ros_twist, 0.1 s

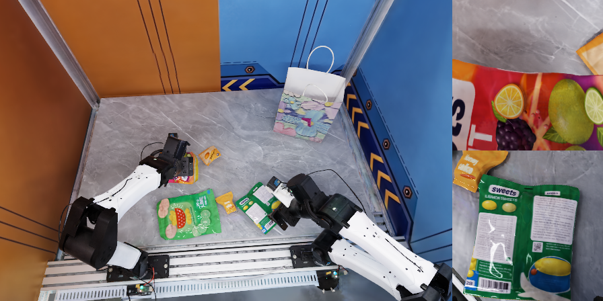R 145 -172 118, 35 37 -86, 72 -70 0, 90. L 333 171 93, 51 -3 -86, -4 -100 0, 81. Camera -125 19 954, 51 -3 -86, -7 -100 -1

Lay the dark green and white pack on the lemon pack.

right_twist: {linear: {x: 0.020, y: 0.028, z: -0.052}, angular: {x: 0.00, y: 0.00, z: 0.00}}
right_gripper: {position: 0.092}
left_twist: {linear: {x: 0.001, y: -0.004, z: 0.003}, angular: {x: 0.00, y: 0.00, z: 0.00}}
left_gripper: {position: 0.079}
